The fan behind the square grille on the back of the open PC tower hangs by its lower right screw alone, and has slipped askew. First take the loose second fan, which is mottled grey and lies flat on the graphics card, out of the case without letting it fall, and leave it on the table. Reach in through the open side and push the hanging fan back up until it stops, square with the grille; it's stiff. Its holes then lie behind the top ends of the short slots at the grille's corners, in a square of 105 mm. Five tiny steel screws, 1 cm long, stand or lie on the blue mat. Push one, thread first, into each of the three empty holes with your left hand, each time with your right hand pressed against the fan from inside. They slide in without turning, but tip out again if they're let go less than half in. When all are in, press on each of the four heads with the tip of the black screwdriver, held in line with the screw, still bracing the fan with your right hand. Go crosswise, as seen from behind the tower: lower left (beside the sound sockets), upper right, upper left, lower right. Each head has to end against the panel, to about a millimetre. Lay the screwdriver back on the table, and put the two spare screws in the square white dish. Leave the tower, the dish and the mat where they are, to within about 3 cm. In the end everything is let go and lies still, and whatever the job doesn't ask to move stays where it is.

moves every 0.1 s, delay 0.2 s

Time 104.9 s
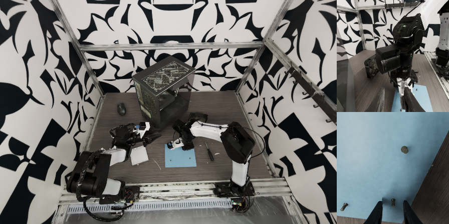C553 R529718342501600500476500597030 L492669343597501523523499403030

hold
R500500500500500500469
R500500500500500500469
R500500501501500500488
hold
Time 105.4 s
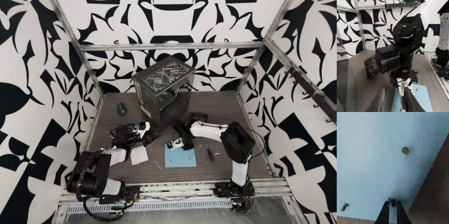C553 R529718342501600499476501597007 L492669343597501523523499403030

hold
hold
R501488500
R501476500
R496460500499500506497
R489446503498500513497
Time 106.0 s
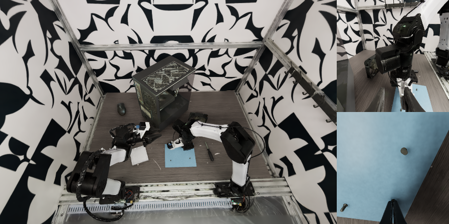C553 R529718342501600499476501597003 L492669343597501523523499403030

R483445503497500522497
R480450501496500526497
R477460498494499528497
R474465497494498529497
R473466497494498531497
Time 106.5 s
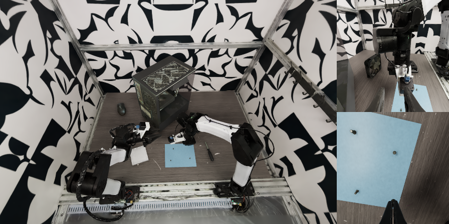C553 R526705343484599495478501598003 L492669343597501523523499403030

R472464497495498532497
R471462497495498533497
R469460498495498534497
R469459499495498535497
R470458499496498535497
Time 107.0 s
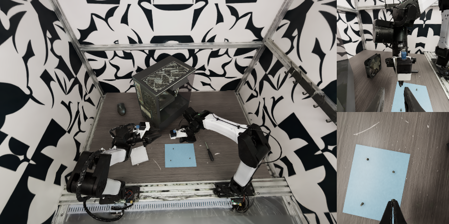C553 R520698343455588487478504598003 L492669343597501523523499403030

R470456499496498535497
R470454500496498535497
R470452500496498536497
R472451501496499536497
R473450500496499536497
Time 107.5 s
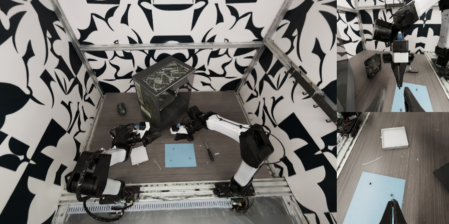C553 R512691343428566480477504597003 L492669343597501523523499403030

R473447502497499536497
R473444502497498537497
R474442503498498537497
R477444502499498534497
R479447501500497531497
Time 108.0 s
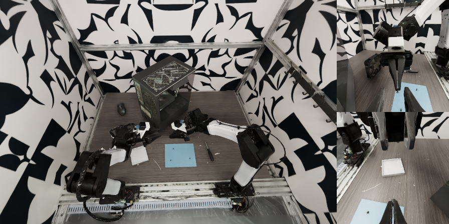C553 R504684344409536479479506598003 L492669343597501523523499403030

R483456501501497525497
R487463498501496521497
R491469495503496515497
R494474494504497510497
R496480493504497507497
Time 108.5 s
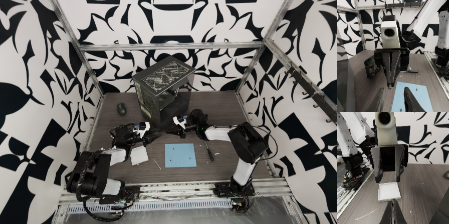C553 R498674347402508479480505598003 L492669343597501523523499403030

R497484493503498505497
R497487494503498504497
R497489494502498503497
R498491495502499503497
R499493497
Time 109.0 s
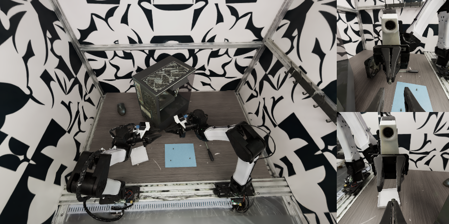C553 R497670346403503478478502598003 L492669343597501523523499403030

R500495499
R500497500
hold
hold
hold
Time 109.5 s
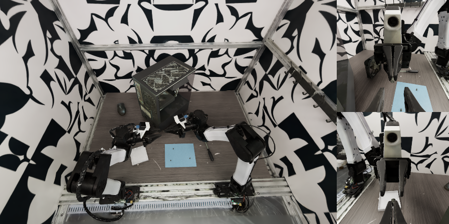C553 R497669345403501477477500597003 L492669343597501523523499403030

hold
L504499501
L507498502
L506498503
L508497504
L508496506
L510495507
L510494508
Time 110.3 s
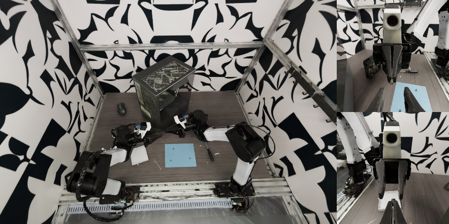C553 R497669345403501477477500597003 L493670343597501523523498403030

L508494509
L506496508
L504498507
L503499506
L503499505
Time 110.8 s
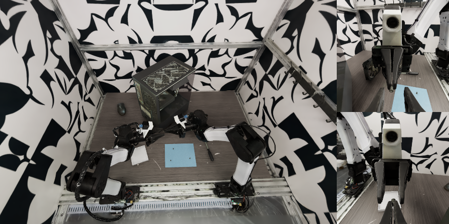C553 R497668345403501477477500597003 L495668343597501523523499403030

L503498505
L502498504
L501498503
hold
hold
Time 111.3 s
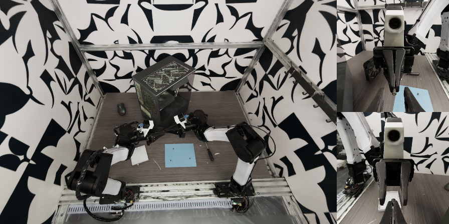C553 R497668345403501477477500597003 L496668344597501523523499403030

hold
hold
L500501499
L499502498
L499502498
L499502498
L499501498
L499502498
L499501498
L499501498
L499502498
L499502498
L499501499
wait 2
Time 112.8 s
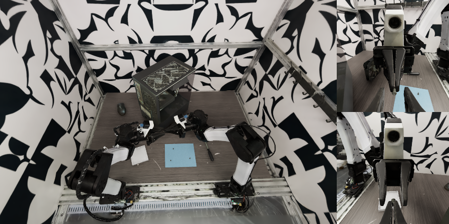C553 R497668345403501477477500597003 L496668344597501523523499403030

hold
L500500500500500500470
L500500500500500500470
L500500500500500500488
hold
hold
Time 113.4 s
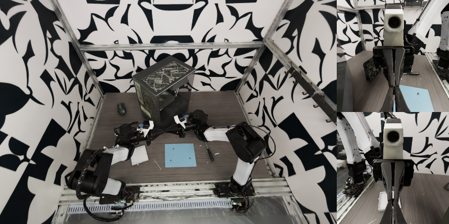C553 R497668345403501477477500597003 L496669344597501523523499403005

hold
R500500500500499500514
R500500500500499500511
R500500500500500500508
hold
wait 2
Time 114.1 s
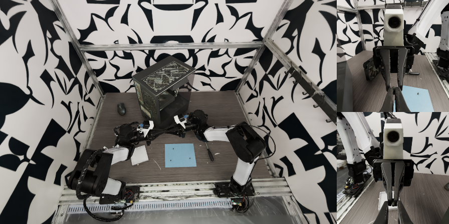C553 R497668345403501477477500597014 L496669344597501523523499403005

R508499503
R516500505
R523496516500504500500
R527493528500507500500
R522491526501507500500
R514489530501509500493 L496496503500497500496
R507486534501511501493 L492492506500493500496
R505482542502514501500 L489489507500491500496
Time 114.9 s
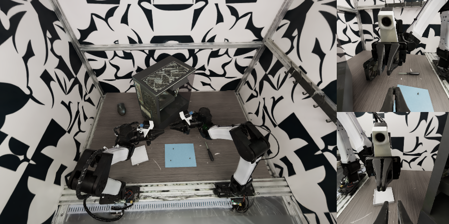C553 R504668352401501485485501599011 L496669344597501523523499403005

R499482548501516501496 L484484511500487499496
R492486550500516501500 L480483514498485499496
R487490549499515500500 L479485516497484500496
R478500542496512499500 L475482520496481499496
R470507534494508498500 L472479523495480499496
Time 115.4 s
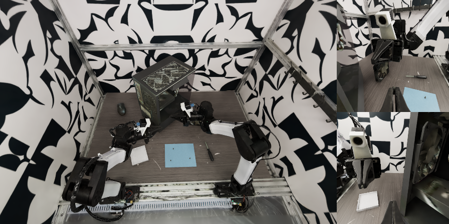C553 R504660365400499499499496600000 L491663347594499535535502406005

R472509524495505498500 L476481522496482499496
R476509516496503499500 L476478526497486499496
R484508514496503499500 L475475529498488499496
R486507514497502499500 L472473532498489499496
R490506512 L472472532498492499496
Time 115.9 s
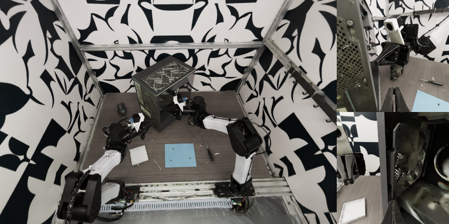C553 R495659374400500507507497600000 L482656354585500553553500415005

R493506509 L474475532497494499496
R496507507 L475477531496496499496
R496507506 L476477529497497499496
R496506506 L476476528497498499496
R496506506 L477476527497498499496
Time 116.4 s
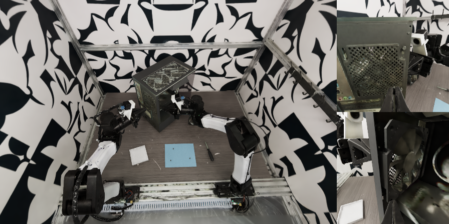C553 R493659376400501508508499600000 L471646367577499564564501423005

R497505505 L481477527497499499496
R498503503 L485479524498499499496
L489483521
L491486518
L494489513498500499496
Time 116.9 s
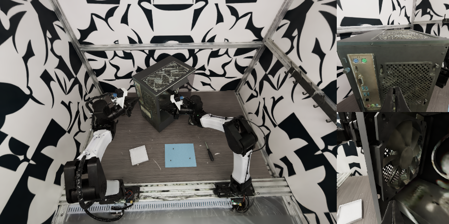C553 R492661378400502508508500600000 L462638379573499568568501427005

L500491510
L504493508
L506493510
L506493511
L507493509
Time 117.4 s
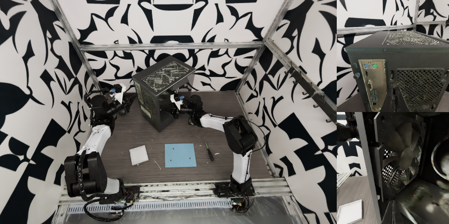C553 R492660378400502508508500600000 L460637383573500569569500427005

L507493509
L507492509
L506492508
L504492506
L502492504
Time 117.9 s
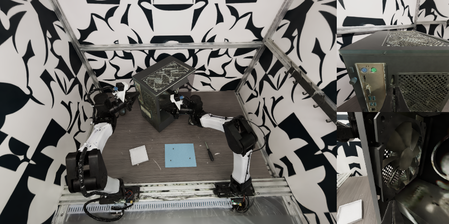C553 R492660378400502508508500600000 L463637386573500569569499427005

L501493503
L502492503
L502494502
L501497502
hold
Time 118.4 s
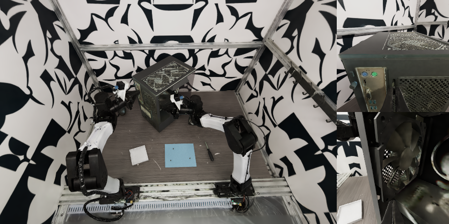C553 R492660378400501508508500600000 L463635386573500569569500427005

hold
hold
hold
hold
hold
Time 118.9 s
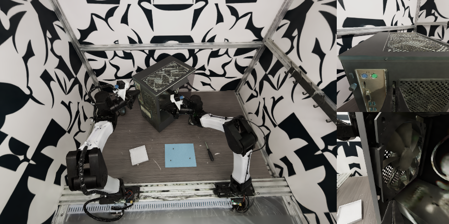C553 R492660378400501508508500600000 L463635387573500569569499427005

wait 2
R498501499 L501499500
R495500498 L501499500500501500496
R492500497 L502499501
R491500496 L502500501
R491501497 L502502501
R494501499 L502503501
R496501501 L503503501
R497501500 L504503502
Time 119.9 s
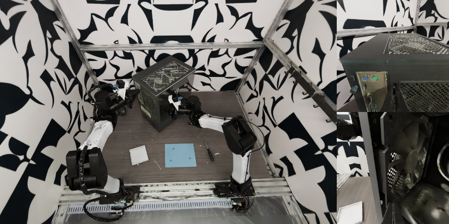C553 R490660376400501508508500600000 L463634387573500569569499427005

R498501499 L504502502
R498501499 L504501502
R498501498 L503501501
R499501498 L502501501
L501502501
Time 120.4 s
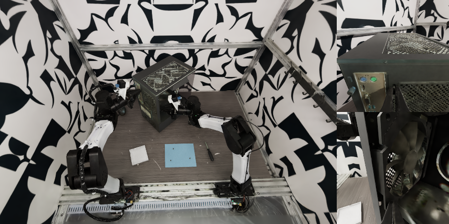C553 R489660377400501509509500600000 L464635388573500568568499427005

L501502501
L502502501
L502501501
hold
hold
L501500501
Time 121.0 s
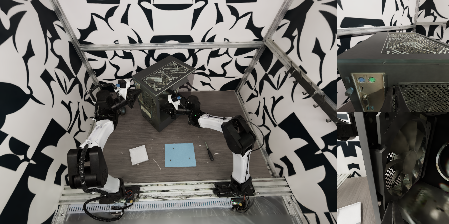C553 R489660377400501509509500600000 L465635388573500568568499427005

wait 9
L500503502498499500496
L499506503496498500496
L498508504495497499496
L498510504494497499496
L498511504494497499496
L497513504493497499496
L500506502497498500496
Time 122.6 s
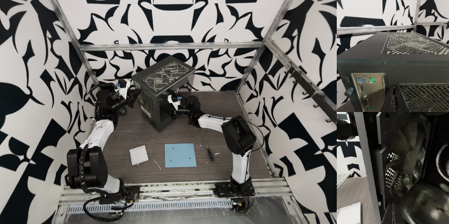C553 R489660377400501509509500600000 L465635388573501568568498427005

L502500500501500500496
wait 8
L500505502499499500496
L498510504496497500496
L497512504494496500496
L496515505492495500496
L496517506491495499496
L495518505491495499496
L497509501497499500496
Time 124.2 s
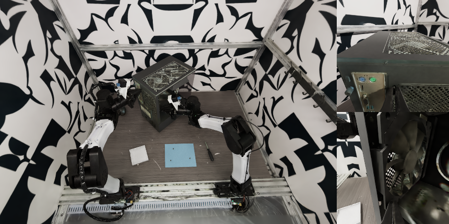C553 R489660377400501509509500600000 L465635389572502569569496428005

L500499498502502500496
L499499498
L499500498
L498500498
L498500498
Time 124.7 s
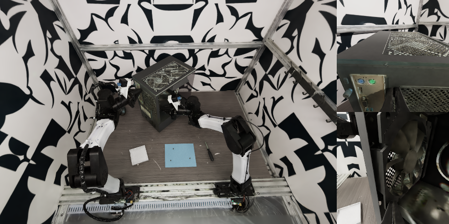C553 R489660377400501509509500600000 L466635389572502569569496428005

L498500498
L498500498
L498499498
L499500497
L500500497
L500500497
L500500497
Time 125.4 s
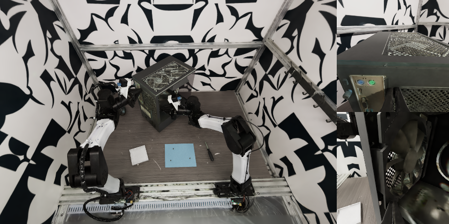C553 R489660377400501509509500600000 L466635389572502569569497428005

L500500497
L500500498
L500501498
hold
hold
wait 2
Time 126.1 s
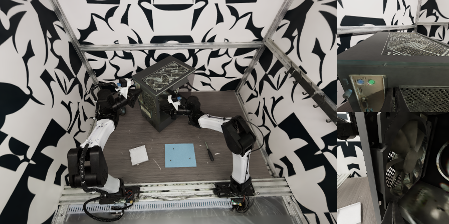C553 R489660377400501509509500600000 L466635389573501569569497427005

L502500501
L503500503
L502500503
L501500504
L500500504
L500500504
L500500504
L500500504
L500500504
L500500503
L500499503
L500499502
L500499502
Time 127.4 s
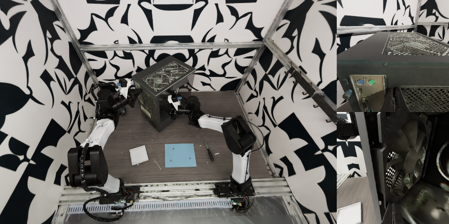C553 R489661377400501509509500600000 L466635389573501568568497427005

L499499502
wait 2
R500499500 L501500501
R500499501 L502500501500501500496
L502500501
L502500501
L502500501
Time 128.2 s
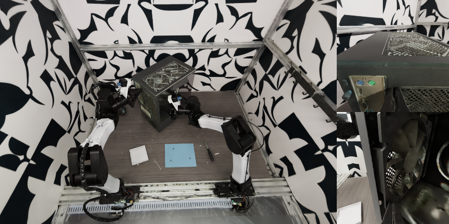C553 R489661377400502509509500600000 L466635390573502568568496427005

L502500501
L502500501
L502500501
L502500501
L502500501
L502500501500500500516
L502500501500500500516
L502500501500500500513
R499498501 L500500503
R499498501 L500500503
